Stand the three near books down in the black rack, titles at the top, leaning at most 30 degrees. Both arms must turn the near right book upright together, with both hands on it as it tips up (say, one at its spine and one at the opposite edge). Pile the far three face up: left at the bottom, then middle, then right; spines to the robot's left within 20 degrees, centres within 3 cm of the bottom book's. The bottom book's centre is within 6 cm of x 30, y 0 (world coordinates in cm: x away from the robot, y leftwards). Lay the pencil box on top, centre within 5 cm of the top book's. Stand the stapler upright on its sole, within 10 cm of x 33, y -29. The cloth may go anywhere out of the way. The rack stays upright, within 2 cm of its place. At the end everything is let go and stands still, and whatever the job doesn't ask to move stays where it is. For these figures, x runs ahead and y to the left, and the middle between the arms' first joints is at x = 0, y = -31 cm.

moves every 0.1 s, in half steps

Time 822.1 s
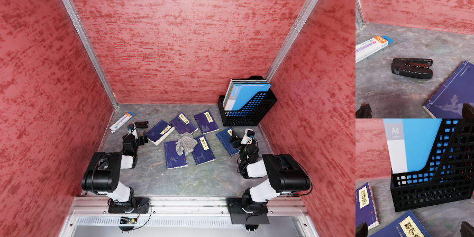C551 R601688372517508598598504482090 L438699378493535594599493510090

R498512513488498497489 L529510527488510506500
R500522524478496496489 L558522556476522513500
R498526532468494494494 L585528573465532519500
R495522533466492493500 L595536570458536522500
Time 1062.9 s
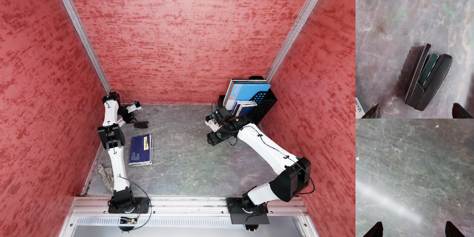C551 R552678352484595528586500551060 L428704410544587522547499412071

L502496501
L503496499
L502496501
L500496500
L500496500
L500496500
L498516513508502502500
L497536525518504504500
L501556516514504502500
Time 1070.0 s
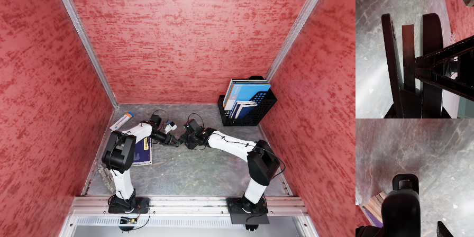C551 R510696362459583539559556442035 L504696353585550484541417462036

R500502504500500500475
R508510497495500496490
R508510497495500496491
R506510496497500496491
R504510495
R504508495
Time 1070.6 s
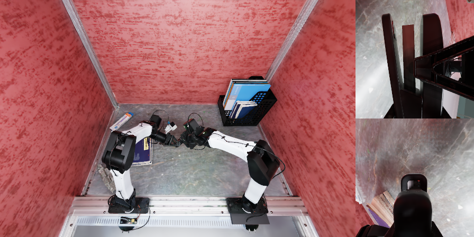C551 R510695362459582540558557443027 L504696353585550484541417462036

R506508496 L501502503500500500527
R505508498 L501502503500500500527
R501504498 L501502503500500500518
R492484507505500504490 L500506496
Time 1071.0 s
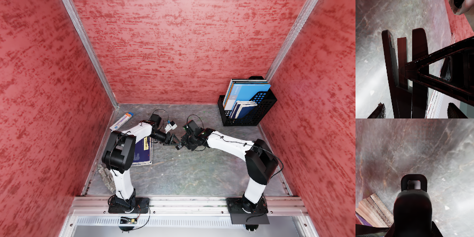C551 R512700360463586535561551440027 L505695354585550485541418460061

R488476512507500508490 L499506493
R487474514509500509490 L499506493
R488476512507500508490 L499506493
R488476512507500508490 L499506493
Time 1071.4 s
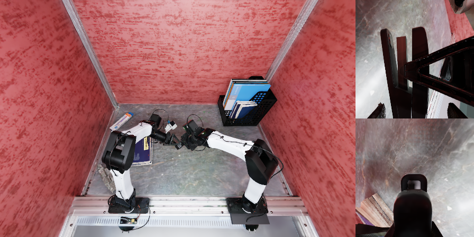C551 R512699361462585536561552441027 L505695354585550485541418460061

R492480507506500505490 L477494498
R493482506505500504490 L457482502
R500500504494500493490 L439468507
R508516506484500483490 L435460507
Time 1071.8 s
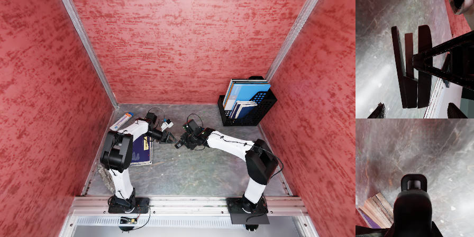C551 R510697362461584537560554441027 L498692357585551487542419460061

R513534506473500474490 L431458543506498510529
R523566498464500463490 L427458580510492520529
R537590487454502456490 L416478611517484530516
R546594478452502453490 L405504617516480536500
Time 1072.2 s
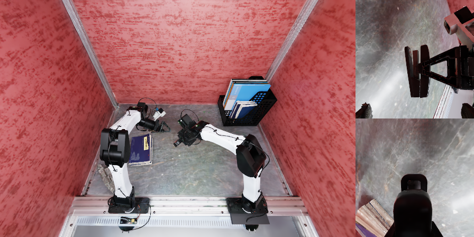C551 R509701365471592528566540436027 L486684373582557499551427455089

R547586476453500454490 L393528609512478541500
R550580475453500454490 L386538610509476542500
R552576474453500454490 L379534606511474543500
R555578473452502453490 L372528603513472542500
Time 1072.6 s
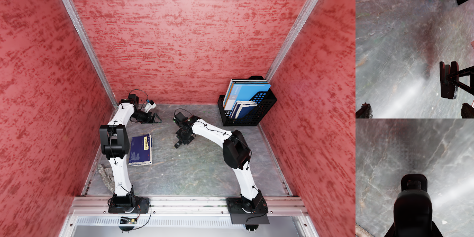C551 R510709367486598514571520432027 L468687392569571515569442457089

R553574468461502461490 L365524598513472542500
R551570462468502469490 L358524594511470543500
R548560459475502477490 L352528587509470542500
R540554466480502482490 L347528580509468542500
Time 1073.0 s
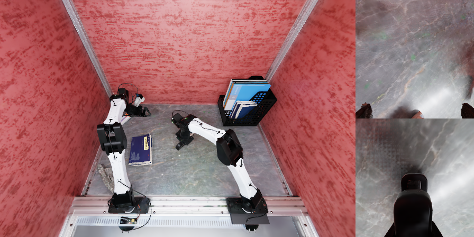C551 R512714367494600506572509431027 L446689407551580531585460465089

R537556469482502482490 L341530569507466541500
R533552473484502483490 L338528563507466541500
R531548477484502486490 L333530554507464541500
R532546475484502486490 L331532548505464540500
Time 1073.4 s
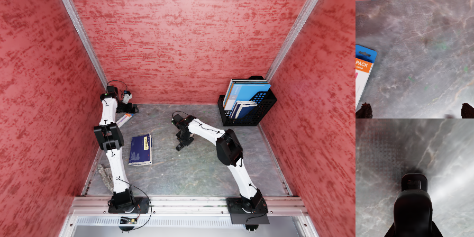C551 R512716366494600505572508431027 L421693418529586543595478479089

R533544473483500485490 L327568538505462540500
R532540475483500485490 L322600535505462540500
R532540475483502485490 L376588519502472529500
R530540474484502486490 L425552522505482522500
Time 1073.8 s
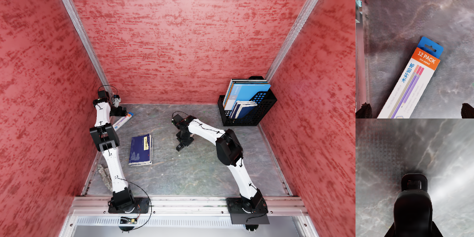C551 R512716366494600505572508431027 L398705420508589545600493495089

R530538474484502486490 L472516522507492514500
R529536476484502486490 L492498523508496511500
R528530478486502487490 L499496517506498507500
R523518480489502490490 L500498513504498506500
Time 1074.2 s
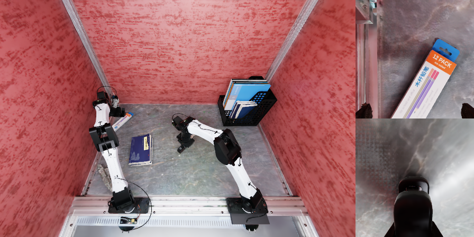C551 R515720365498600501572502431027 L395706421504588547600498497089

R513504486494502495490 L504498511
R510504487495502496490 L504500506
R510504487495502496490
R510504487495502496490
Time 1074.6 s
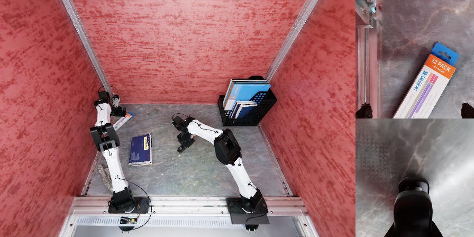C551 R515720365498600501572502431027 L395706423502588548600500496089

R510504487495500496490
R510504487495500496490
R510504487495502496490
R510504487495502496490
R510504487495502496490
R510504487495502496490
R510504487495500496490
R510504487495500496490
R505502494497500496490 L497508507508500502500
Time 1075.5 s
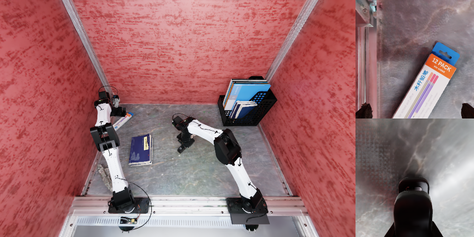C551 R515720365498600501572502431027 L395707423502588548600499497089

R500500500500498500490 L495518515514500504500
R501500498500500500540 L499534506512500503500
R501500498500500500540 L500526504514500504500
R495496502501500503530 L499512506514500504500
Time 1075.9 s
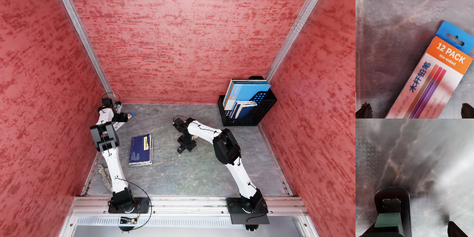C551 R518723362503600495572495430065 L397720419503589545600498497089

R475476519511498510505 L497504512514500504500
R473452520513498510500 L493494519514500504500
R472426522513498510500 L495494515510500502500
R471398524513498510500 L499496506
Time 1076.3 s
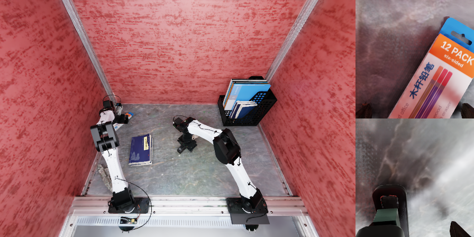C551 R518720362504600494572493430069 L396723420502588548600499497089

R471378524514498513500 L502500501503502499500
R475372519513498510500 L504502495498502499500
R498380504509498509500 L505502494
R515382496509498509500 L505502494
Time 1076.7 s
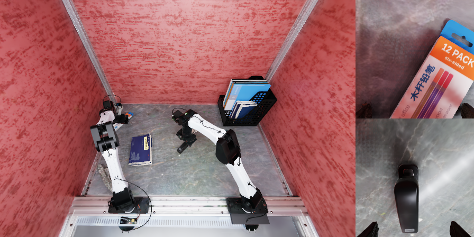C551 R517707363502600496571495430069 L396723420501587549600500497089

R527398489508498506500 L503502493
R537394487513498510500 L503502493496502498460
R546392482517496515500 L505502494496502498460
R549402481517496515500 L505502494497502496464
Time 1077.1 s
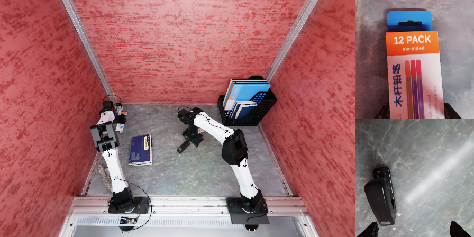C551 R527700358506599491570490430069 L396723420501587549600500497049

R548410487521494517500 L504502495497500496484
R546420491521494517500 L504502495499500497489
R542428491521494517500 L506502496499500497489
R516436508523494517500 L504472495499500497489
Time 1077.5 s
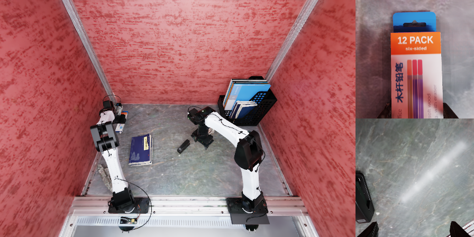C551 R539694352506599490570488429069 L396723420502587549600500497047

R491444518525494518500 L504442495
R477454525523492517500 L504414497
R475458524523494517500 L499388502
R476458522523494517500 L494376513509500504490
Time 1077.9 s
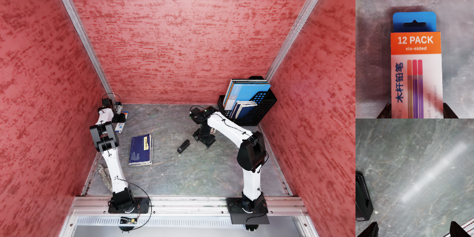C551 R540693352505599491571490430069 L398717418505590543600496497047

R476458522521496517500 L518386504509496504490
R478460518520496514500 L545406490506490505490
R482470514515498511500 L559428477505486504490
R486482511508498506500 L570442473505484504490
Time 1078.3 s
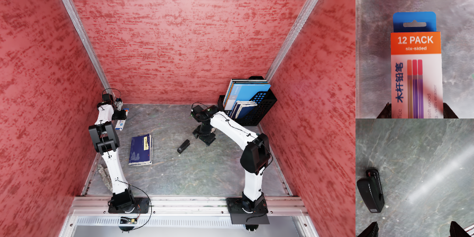C551 R539688355500600499572500430069 L405707413504591542600495499047

R492492507 L564450473508482506490
R494496504 L551450477511480510490
L540448477513478510490
R498504499 L539446479517476510490
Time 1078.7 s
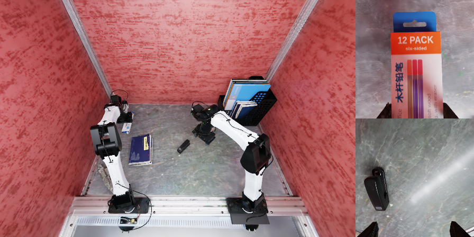C551 R538687356498600501572502430069 L417704404502593538600495505047

R499504497 L540450472517476510490
R499506497 L538458467517476510490
R499506497 L536460466517478510490
R499506497 L532466464517478510490
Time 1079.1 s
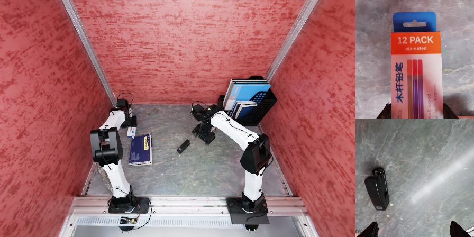C551 R538687356498600501572502431069 L427702393498593537599497512047

R501506498 L528470460518476509490
R501506498 L527474457520476509490
R501506498 L525476457520476509490
R501506498 L510474483520482509490
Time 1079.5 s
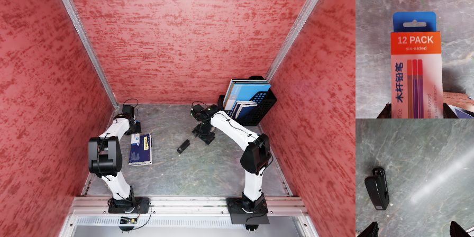C551 R538687356498600501572502431069 L434702380494593536598499519047

R501504498 L506480483521482508490
L506486474521480508490
L512494451520478509490
L510486474520482509490
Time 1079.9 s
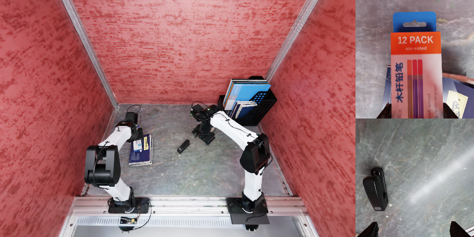C551 R538687355499600500572501431069 L438704370491593537597500525047

L504486478523482508490
L498490481523480508490
L499498469521482508490
L499494475519484507490
